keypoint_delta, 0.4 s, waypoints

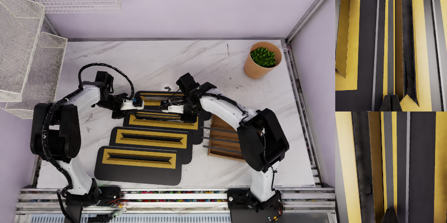R 64 842 287, -27 96 0, 8 2 100, 0. L -143 842 302, 61 79 -5, -7 -1 -100, 0. Camera 863, 0 94 34, 100 0 0

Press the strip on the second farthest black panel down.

R502446496506501497506501497 L501438498497500494497501494
